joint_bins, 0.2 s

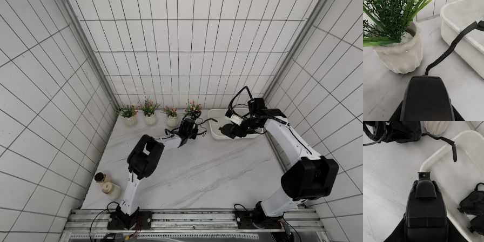R joints 2 98 91 -59 -20 -47, 396 -231 188, 35 34 -87, 80 -60 9, 43. L joints -34 128 85 6 -6 -5, 499 -22 57, 71 -38 -59, -47 -88 0, 45. Camera -53 61 796, 65 0 -76, 0 -100 0

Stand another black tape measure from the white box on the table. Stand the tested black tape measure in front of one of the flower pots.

135 141 135 118 121 90 82 128 129 128 128 127 128 231
